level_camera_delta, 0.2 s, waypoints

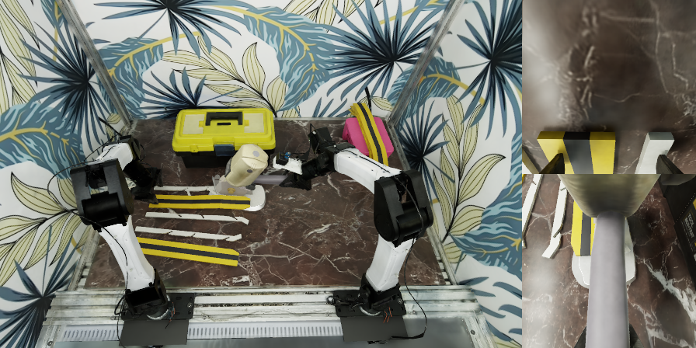R 84 782 499, -73 68 3, 6 1 100, 25. L -359 871 502, 20 98 -1, 4 0 100, 67. Camera 891, 1 83 56, 100 -1 0

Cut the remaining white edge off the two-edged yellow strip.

R450459517510498515475 L500526486492501500499
